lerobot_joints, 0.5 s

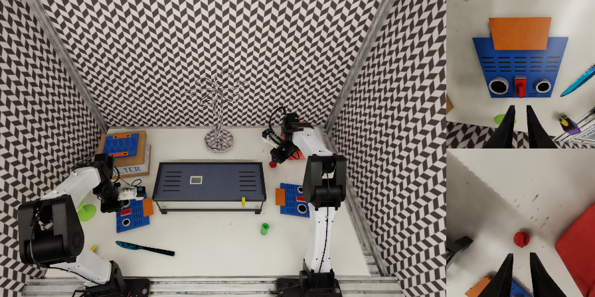R joints 1 128 108 -55 -10 -38, 490 -266 68, 22 17 -96, 65 -76 1, 27. L joints 10 92 60 -57 -2 84, 267 358 67, 0 3 -100, -96 -28 0, 16. Camera -119 -37 889, 63 0 -78, 0 -100 -1
{"right_j1.pos": 1.3, "right_j2.pos": 128.5, "right_j3.pos": 107.7, "right_j4.pos": -55.3, "right_j5.pos": -9.8, "right_j6.pos": -38.4, "right_grip.pos": 28, "left_j1.pos": 9.9, "left_j2.pos": 92.3, "left_j3.pos": 59.8, "left_j4.pos": -56.7, "left_j5.pos": -2.1, "left_j6.pos": 83.7, "left_grip.pos": 17}

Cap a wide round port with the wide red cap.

{"right_j1.pos": 1.6, "right_j2.pos": 130.9, "right_j3.pos": 105.9, "right_j4.pos": -50.7, "right_j5.pos": -9.6, "right_j6.pos": -36.8, "right_grip.pos": 29, "left_j1.pos": 9.9, "left_j2.pos": 92.3, "left_j3.pos": 59.8, "left_j4.pos": -56.7, "left_j5.pos": -2.1, "left_j6.pos": 83.7, "left_grip.pos": 16}
